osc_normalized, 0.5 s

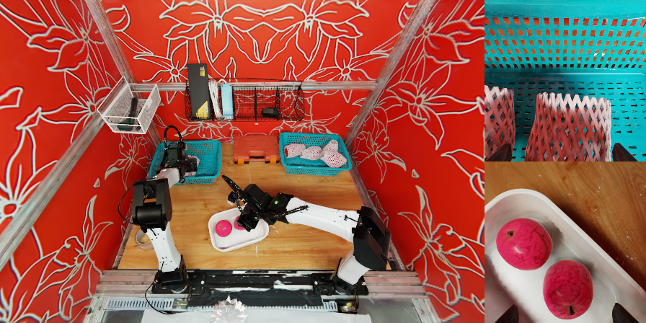R 220 62 118, 24 48 -85, 89 -46 -1, 71. L 529 356 84, 76 2 -65, 5 -100 2, 80. Camera -126 57 875, 64 1 -77, 1 -100 -1

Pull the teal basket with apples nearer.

[0.237, -0.350, 0.040, -0.158, -0.071, 0.084, -0.46, -0.065, -0.002, 0.200, -0.001, 0.004, -0.001, -0.65]
